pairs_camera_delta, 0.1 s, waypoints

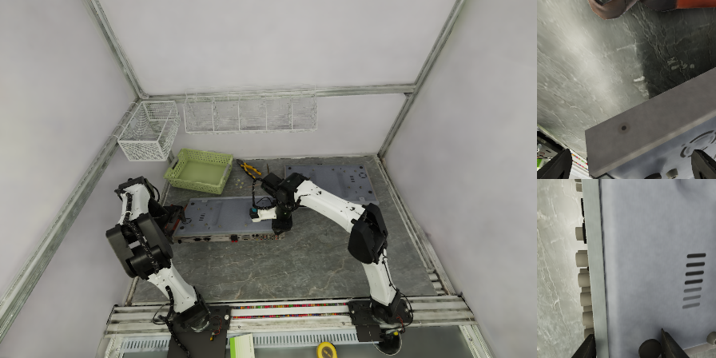R 34 182 834, -18 70 69, -2 -71 71, 48. L -352 197 837, 29 67 69, 26 -75 62, 90. Camera 885, -2 -63 -77

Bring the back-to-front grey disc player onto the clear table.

R: position x=+0 y=-1 z=-5 rotation rx=+0.1 ry=-0.3 rz=+0.1 grip=-17 | L: position x=+8 y=-14 z=+5 rotation rx=+5.6 ry=-2.1 rz=-5.4 grip=+1
